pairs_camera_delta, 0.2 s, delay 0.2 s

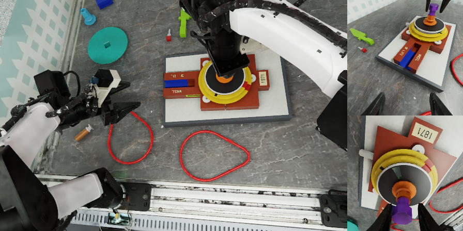R 124 -115 634, 17 29 94, 32 89 -33, 36. L -115 -55 691, 85 -30 43, 46 82 -35, 58. Camera 712, -20 -31 -93

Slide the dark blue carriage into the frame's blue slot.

R: position x=-8 y=-11 z=-29 rotation rx=+5.2 ry=-4.7 rz=+0.5 grip=+1 | L: position x=+0 y=+0 z=+0 rotation rx=+0.1 ry=+0.1 rz=+0.0 grip=+1
